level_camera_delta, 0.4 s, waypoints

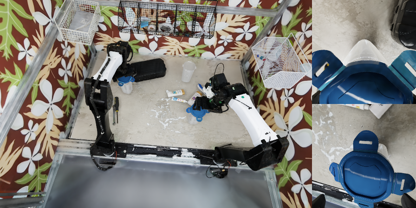R 254 762 375, -27 95 14, 96 28 1, 93. L -178 803 597, -5 99 12, 90 0 44, 93. Camera 944, 1 88 47, 100 -2 0

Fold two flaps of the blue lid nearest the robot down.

R500500500500500500501 L500470499501500500501
